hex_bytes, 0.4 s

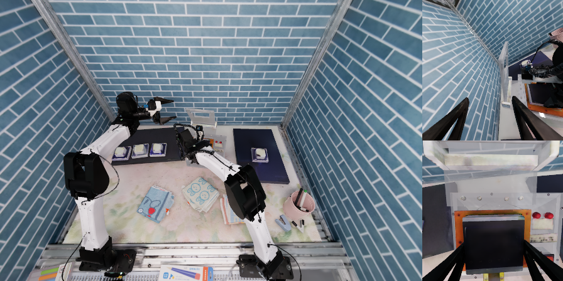R -51 675 517, 12 70 71, 99 -3 -14, 87. L -175 479 585, 97 2 25, 19 60 -78, 72. Camera 800, 1 77 64, 100 -1 0

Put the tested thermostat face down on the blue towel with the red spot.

8FB80858F8C97FD8618097CB8CC73A8A47E145D3A4
